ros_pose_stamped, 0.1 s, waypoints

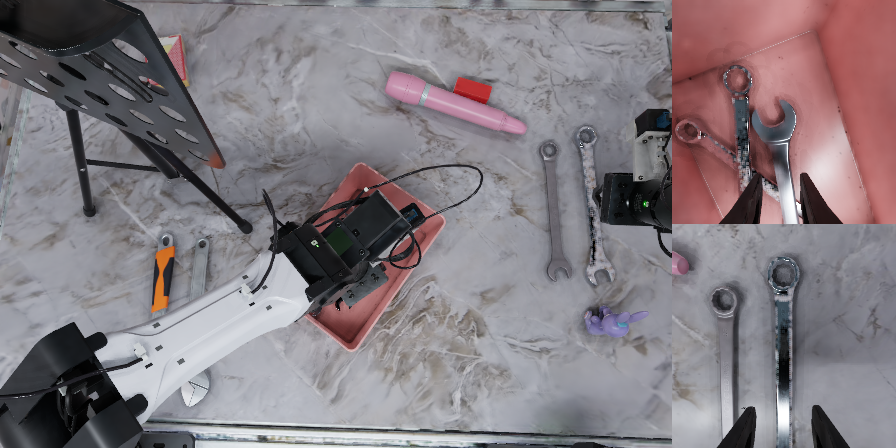R 387 -391 68, 41 0 -91, 0 -100 -1, 38. L 287 -24 36, 23 -22 -95, -81 -58 -6, 29. Camera 149 0 755, 26 2 -97, 3 -100 -1
right_pose: {position: {x: 0.3872, y: -0.3905, z: 0.0678}, orientation: {x: -0.978, y: 0.002, z: -0.210, w: 0.003}}
right_gripper: {position: 0.0382}
left_pose: {position: {x: 0.2875, y: -0.0241, z: 0.0361}, orientation: {x: 0.876, y: -0.454, z: 0.155, w: 0.047}}
left_gripper: {position: 0.0292}

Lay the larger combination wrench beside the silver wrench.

right_pose: {position: {x: 0.3875, y: -0.3897, z: 0.0679}, orientation: {x: -0.978, y: 0.001, z: -0.209, w: 0.003}}
right_gripper: {position: 0.0383}
left_pose: {position: {x: 0.2901, y: -0.0271, z: 0.0281}, orientation: {x: 0.876, y: -0.453, z: 0.159, w: 0.048}}
left_gripper: {position: 0.0291}
